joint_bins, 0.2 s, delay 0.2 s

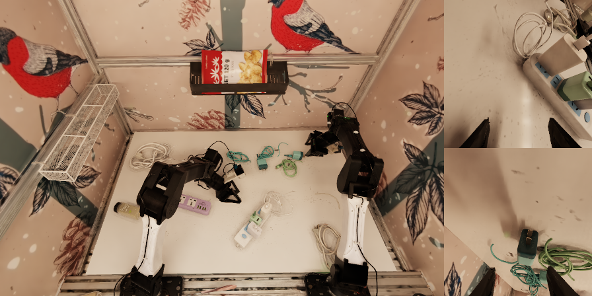R joints -10 145 137 -67 -23 89, 546 -337 76, 28 34 -90, -96 15 -24, 54. L joints -25 123 80 -35 54 44, 320 7 54, -24 -77 -59, -90 -4 43, 61. Camera -119 68 882, 64 0 -77, -1 -100 -1

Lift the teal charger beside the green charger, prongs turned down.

131 133 123 135 128 132 148 128 128 128 128 128 128 164
